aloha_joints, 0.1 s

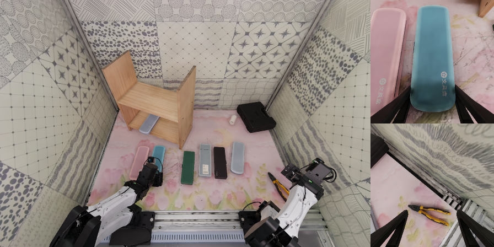R joints -51 44 36 -42 0 -1, 152 -485 152, 41 -50 -76, -77 -64 0, 92. L joints -28 55 11 -9 -15 -18, 216 234 20, 61 -6 -79, -8 -100 2, 74. Camera -122 63 898, 63 -1 -78, 0 -100 1
[-0.480, 0.960, 0.186, -0.160, -0.256, -0.320, 0.81, -0.884, 0.764, 0.633, -0.731, -0.006, -0.018, 1.00]

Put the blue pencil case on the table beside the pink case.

[-0.480, 0.951, 0.173, -0.153, -0.269, -0.320, 0.64, -0.884, 0.764, 0.633, -0.731, -0.006, -0.018, 1.00]
